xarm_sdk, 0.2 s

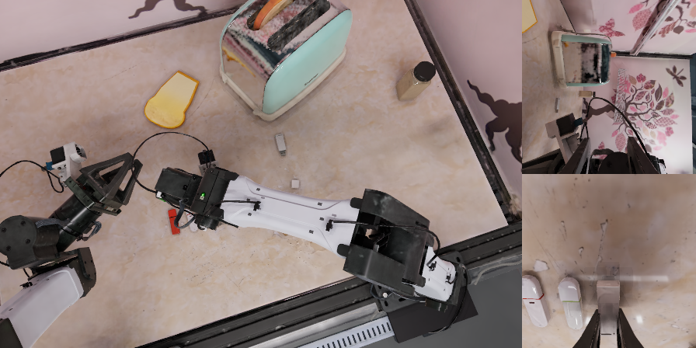R 269 50 23, 6 4 -100, 0 -100 -4, 16. L 372 175 179, 49 -87 1, 3 3 100, 33. Camera 164 7 750, 21 -8 -97, -30 -95 1
right.set_servo_cartesian([268.9, 50.4, 22.9, -177.8, -3.4, -0.4])
right.set_gripper_position(150)
left.set_servo_cartesian([371.8, 174.6, 178.9, 89.2, 2.6, 29.2])
left.set_gripper_position(308)

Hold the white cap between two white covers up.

right.set_servo_cartesian([265.0, 47.7, 18.0, -179.5, -2.5, 0.1])
right.set_gripper_position(1)
left.set_gripper_position(312)
